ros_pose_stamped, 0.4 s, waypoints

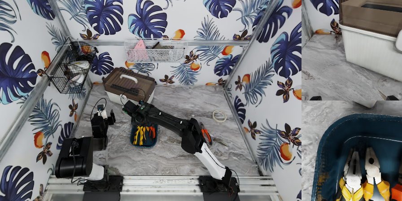R 329 126 97, 38 9 -92, -1 -99 -10, 40. L 379 338 133, 97 9 -23, 10 -100 0, 63. Camera -134 61 882, 63 0 -78, 0 -100 1
right_pose: {position: {x: 0.3286, y: 0.1265, z: 0.0973}, orientation: {x: -0.979, y: 0.013, z: -0.196, w: 0.049}}
right_gripper: {position: 0.0396}
left_pose: {position: {x: 0.3786, y: 0.3379, z: 0.1335}, orientation: {x: -0.784, y: -0.039, z: -0.619, w: 0.029}}
left_gripper: {position: 0.0631}

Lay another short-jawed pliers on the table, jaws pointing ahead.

right_pose: {position: {x: 0.3353, y: 0.1244, z: 0.0675}, orientation: {x: -0.981, y: 0.020, z: -0.195, w: -0.003}}
right_gripper: {position: 0.0401}
left_pose: {position: {x: 0.3785, y: 0.3379, z: 0.1332}, orientation: {x: -0.784, y: -0.039, z: -0.619, w: 0.028}}
left_gripper: {position: 0.0642}
